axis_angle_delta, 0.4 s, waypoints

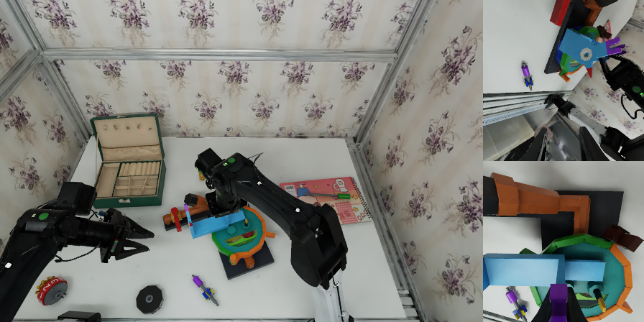R 314 -27 134, 16 7 -99, 35 -94 -1, 8. L 188 163 205, 14 -77 -62, 60 -43 68, 31. Camera -113 -62 867, 65 -1 -76, 0 -100 2

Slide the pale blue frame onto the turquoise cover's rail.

right position: 0.5 -1.4 0.0; rotation: -0.97 0.00 -0.25 0.4; gripper: 0.5
left position: 0.0 0.0 0.0; gripper: 3.1
